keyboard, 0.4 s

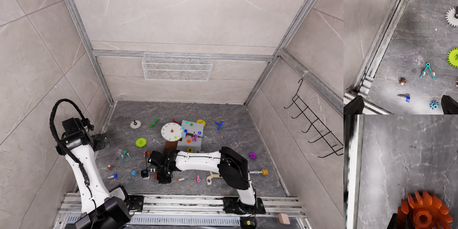R -41 814 235, -27 96 -7, -13 4 99, 9. L -350 611 328, -20 87 45, 92 1 39, 94. Camera 849, 2 76 65, 100 -3 0

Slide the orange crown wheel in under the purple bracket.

R> d28 r50 w13 e14 x9
